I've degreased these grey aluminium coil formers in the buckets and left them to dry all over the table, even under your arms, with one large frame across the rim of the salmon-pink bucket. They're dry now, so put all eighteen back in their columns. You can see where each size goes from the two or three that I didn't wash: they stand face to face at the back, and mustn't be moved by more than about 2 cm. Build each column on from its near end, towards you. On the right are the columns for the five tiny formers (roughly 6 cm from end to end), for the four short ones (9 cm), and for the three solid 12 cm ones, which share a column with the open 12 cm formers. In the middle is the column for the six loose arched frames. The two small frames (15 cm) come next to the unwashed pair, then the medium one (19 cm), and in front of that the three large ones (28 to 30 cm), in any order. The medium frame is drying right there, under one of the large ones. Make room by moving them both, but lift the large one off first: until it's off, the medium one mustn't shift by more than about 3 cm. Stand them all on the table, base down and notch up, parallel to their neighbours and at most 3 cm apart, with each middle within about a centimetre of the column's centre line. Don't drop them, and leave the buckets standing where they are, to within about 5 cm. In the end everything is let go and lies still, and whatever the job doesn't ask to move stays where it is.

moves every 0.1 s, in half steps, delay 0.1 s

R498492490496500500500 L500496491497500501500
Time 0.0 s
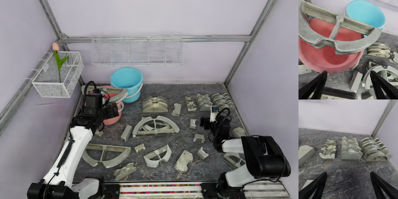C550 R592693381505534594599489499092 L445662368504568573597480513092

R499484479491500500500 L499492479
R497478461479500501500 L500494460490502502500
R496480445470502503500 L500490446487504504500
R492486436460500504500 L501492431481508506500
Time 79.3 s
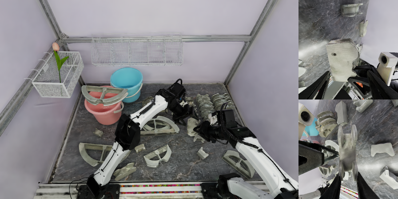C550 R562682346452576544571563468032 L557677358573562472565424499079

R547480535506516492490 L474516503532526503500
R551480541499524488490 L487534500533526505500
R556472548496530482490 L493550501532524507500
R563460558496536480490 L497554501535526506500
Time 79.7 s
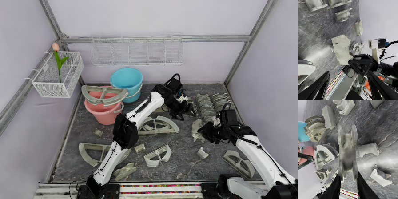C550 R569686346460582540570556456032 L554672360574563475559422479079

R571452569499542479490 L504558497537528507500
R575452569498544477490 L506562496541530507500
R579454566495546475490 L509564496543532508500
R580456564493546474490 L508568497543532508500
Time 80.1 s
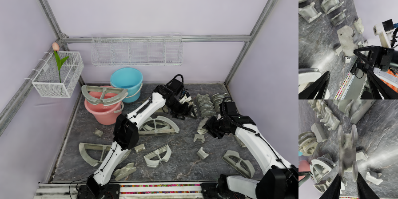C550 R577686353476590537566543438032 L555674360572565477553427457079

R583456562494548472490 L508564497544532506500
R586458561495548470490 L507568499544534506500
R590460556494548468490 L508566497544534506495
R593460555493548465490 L510558498545534504495
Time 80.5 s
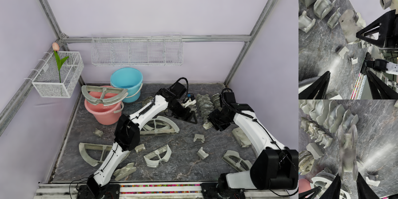C550 R586684360492595530555529422032 L557678359570569479542437435079

R597460553493548461490 L511562496544534506495
R597460551494548459490 L510562494546536507500
R599462547495548457490 L511560496546536507500
R604464543493548456490 L510562494546536507500
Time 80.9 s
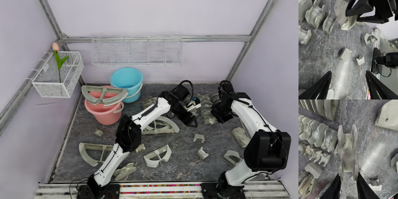C550 R596684369510597522542516411032 L560682358568571482528452417074

R606468542495548453490 L509564496546536507500
R610470539496548451490 L509568496545536509500
R608476538496546449490 L511562496545536509495
R607478540496544449490 L513560497546536507495
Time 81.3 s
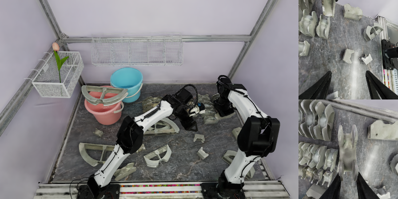C550 R606685377528595512525505403032 L562686356566574485510471405073

R599486543500538451490 L512568495540534509500
R592492544504532455490 L510574494537532512500
R574482526504524462490 L504566496528522512500
R558486522506516470490 L504572496521518513500
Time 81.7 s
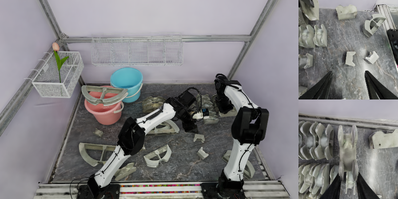C550 R614690385540592505511501401032 L565687355565575488495489401069

R546484521508510475490 L504578496516514513500
R540488522509506478490 L504576496513512513500
R538492519506506479490 L503580495511510514500
R537494512504504479490 L502586492504506515500
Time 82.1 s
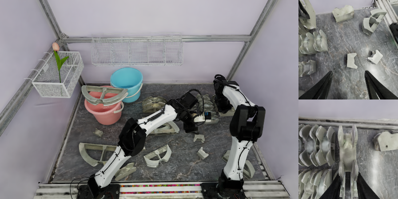C550 R616694389542590505507503400032 L568688354566575491485501401069

R534494504501504480490 L499590493498502517500
R534492499498504481490 L497596492495500520500
R531492496496504482490 L497600492492498521500
R532496494496504482490 L500604491490498520500
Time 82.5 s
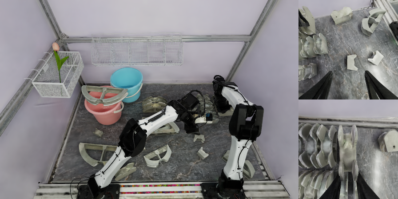C550 R616697390543590506507504400032 L569688353566575491482504402069

R530494493496502482490 L500604491490496520500
R530490493497502483490 L501596494491496518500
R530484493497502483490 L498586495492496516500
R530482493497502483490 L496582498494496517500
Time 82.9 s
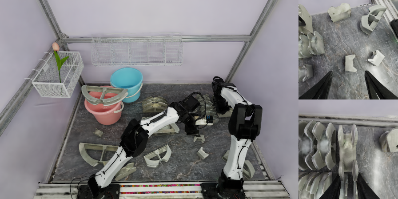C550 R616699390543590505507503400032 L570692352565575490481503402069

R530480493497502483490 L494582499494496517500
R530480493497502483490 L494582499494496517500
R530480493496502482490 L494582499494496517500
R529480492496504482490 L494574499492496516500
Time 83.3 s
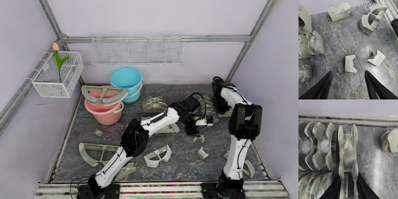C550 R616700391543590506507503400032 L570692352565576490481503402069

R529480492495502484490 L495554497494496513500
R528478494496502485490 L495524497496498507500
R524478496500502487490
R520478501501502489490 L498490499
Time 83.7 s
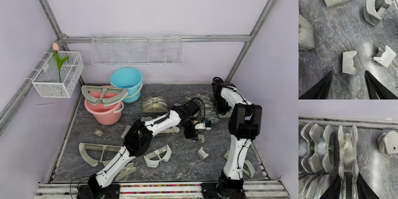C550 R618699389545589503507500400032 L569703352559580488483498401069

R512484504502500492490 L498488499
R504488504 L500488500
R501496503 L500490500
L500490500
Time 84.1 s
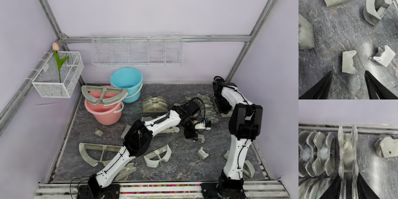C550 R620697389549587503506500400032 L569703352559580488483498401069

L500494500
L500494500
L500494500
L500494500
R496506509504500500490 L515500501504502496500
R494512517507500499490 L532506503507502495500
R495520520506500501490 L539514502505502494500
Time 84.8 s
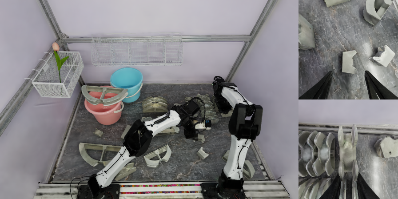C550 R620697390550587504506501400032 L570702352559580488483498401069

R495526515 L540530500504500496500
R495532511 L528554498
R494534508 L516566499497498505500
R495532506 L514558503
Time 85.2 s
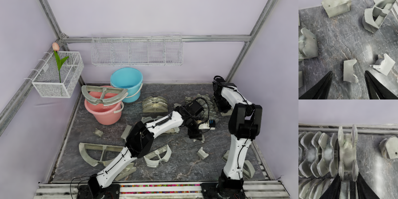C550 R621698392550586506506504400032 L575701351562578490482501402069

R495532502 L513548504
R496530498 L517540502
R497530496497502501490 L518540500
R497532492495502502490 L516542499501500503500
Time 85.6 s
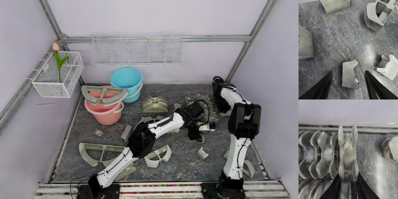C550 R621700393550586506506504400032 L576705351561578489482501402069

R497528492495502502490 L511540501500500504476
R497528492495502502490 L505538503498500504476
R497526492495502502490 L499536502498500504487
R497526492495502502490 L497536501
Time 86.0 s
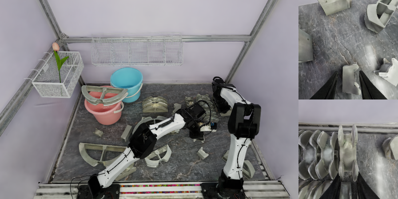C550 R621701393550586506506504400032 L578705351562578490481502402046

R497522492495502502490 L497536501
R496516494 L497536501
R496506498 L497536501
L497530501
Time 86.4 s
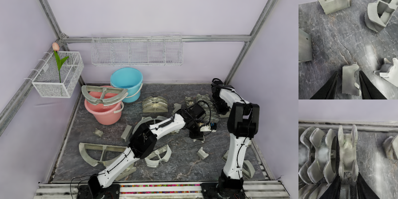C550 R621704392550587504506501400032 L578707351562578489481501402046

L497518501
L497508501
L499502502
hold
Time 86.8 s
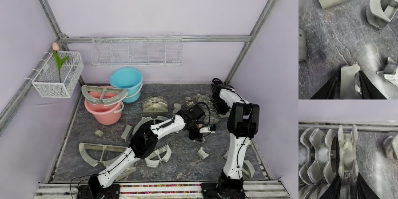C550 R621704392550587504505502400032 L578710350561579489481500402046

hold
hold
R498502499499498502514 L500498500499500502460
R498504499499498502509 L500498500499500502460
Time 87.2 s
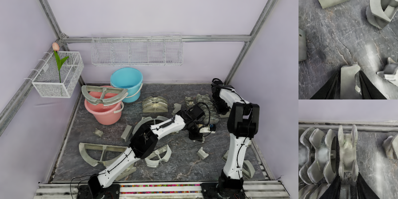C550 R621704392550587504505502400032 L578710350561579489481500402038

R498504499499498502508 L503494499500500500470
R495506497 L504490502501500498470
R485492495 L504472502502500496470
R477480493 L505456503
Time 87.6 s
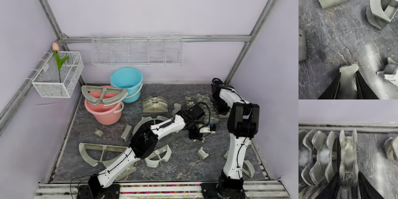C550 R621703393551586505505503400041 L578710350560579489481500402031

R457450487494496508500 L499432497497498496490
R442422482493492510500 L494408495495498497490
R428398479496482516515 L482400487481492497490
R419390470496472521515 L470392479470488498490
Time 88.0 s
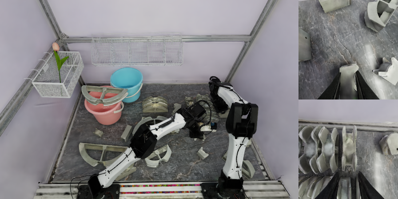C550 R616698393551586505508501400044 L578704350560579488482499402031

R421394474501464525529 L468408479462484496490
R425402485507458526521 L470408489460482491490
R440430490506464523511 L479408498469484487490
R441438488508462524515 L485400504473484482490
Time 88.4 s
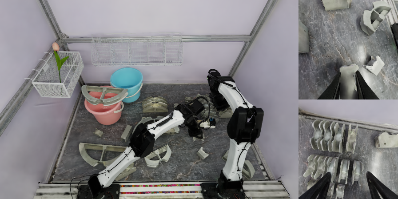C550 R606682391544588516522506403076 L574700349559578480490483402031

R438440485509458522515 L486396502471484481490
R441446484508460520508 L488400496476486481490
R437438479513456520500 L487404500473486482490
R434438476513452520500 L483408503469484482490
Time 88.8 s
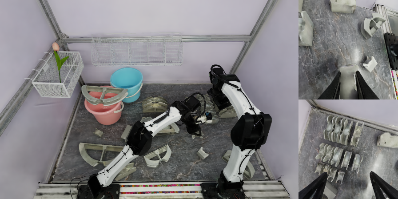C550 R600672389536590527537513408090 L571696350562574476499470405031

R442452478509458518500 L487410503474486480490
R437446478514454516500 L482412504470484483490
R434444476517450515500 L482410504469484482490
R443460480513458513500 L490408502476488481490
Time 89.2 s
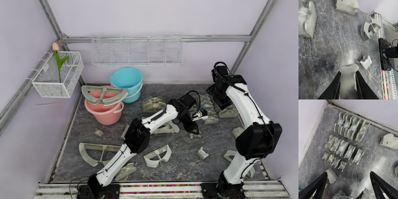C550 R594663385526589538551520417090 L568695352565570471508456411031

R441452479520454514500 L487410500471486481490
R437452478522450513500 L481412502467484481490
R429456467525442513500 L477410502462484483490
R425448467530438513500 L474408507460482482490
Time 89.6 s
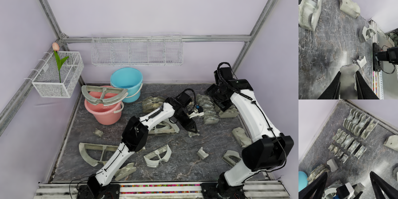C550 R588657379516586548565528429090 L565694353568565466516442420031

R425454467533438510500 L474408507458482481490
R427460468534438508500 L472410502455482482490
R427472468535438506500 L475408501455484482490
R427474468538438505500 L475406501455484482490
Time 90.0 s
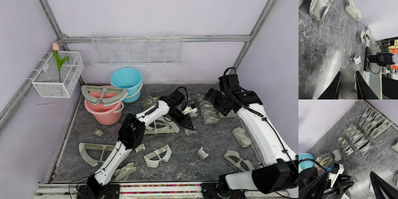C550 R580652371501579561579536451090 L560692355573557462524426437031

R428480469540438504500 L475406501455486482490
R428484469543438504500 L472406502455486482490
R430490470544438502500 L472404502455486482490
R428494469547438501500 L472404502453486481490
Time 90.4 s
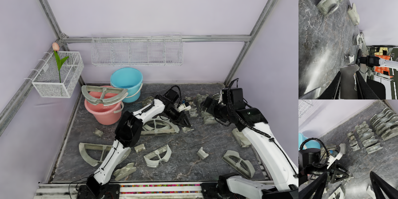C550 R573653363486570570588541477090 L555690357578547458529414459031

R429500467547438499500 L474404503453488481490
R430502465550440498500 L476402504453488481490
R432506466552440499500 L478404504453490481490
R432508466555442498500 L476406504453490483490
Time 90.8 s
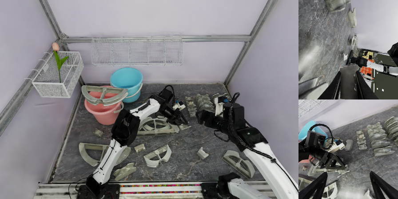C550 R567659355471559575592539505090 L551687359582535456532406484031

R435512474550448498500 L485408504459494484490
R440508481545454500500 L492412503466496483490
R447500489538462501500 L497414501475498483490
R456488494532468503500 L497422496483500485490
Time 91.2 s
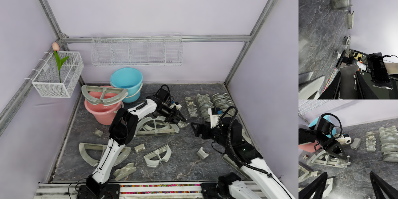C550 R561668350459548577590534527090 L549685361586525455531405507031

R460486500525474504500 L500426496489502486490
R464486504518480504500 L501426494496502487490
R469492504512484504500 L502430492498502486490
R471494504509484504500 L503436490500504487490
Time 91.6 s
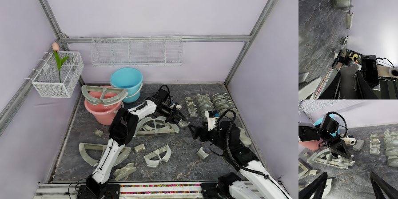C550 R559669350454543578588531535090 L550685362587522456531406515031

R476500504507486504500 L503434490502504487490
R476504504504488504500 L504432491504504487490
R474504503504488504500 L504434491504504487490
R475498501506488505500 L504436491504504487490
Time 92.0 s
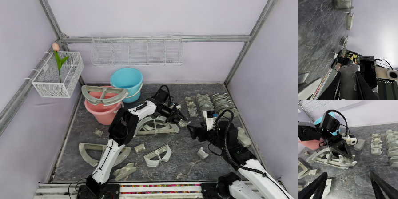C550 R558671351454544577588531536090 L550685362587521456531407517031

R479494501506488505500 L502438487504506488490
R484488501508490506500 L500440487504506488490
R484488501508490506500 L501440485504506488490
R484486501508490506500 L500440487504506488490
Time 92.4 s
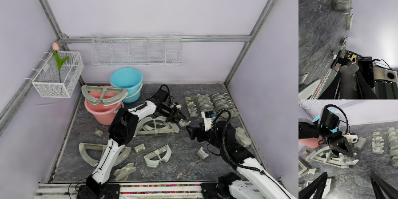C550 R557673351453545576588531536090 L551685363588521457531406518031

R484486501506490505500 L500440487504506488490
R485488499506490505500 L500442487505506489490
R487492498504492504500 L501450489504504491490
R492496498504494502500 L502468492504504493490
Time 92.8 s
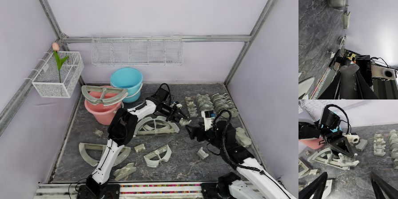C550 R555672351451542576587531539090 L551680362588518456528405516031

R495500497 L501490498
R498500499 L501506503
L500510504
L502512505
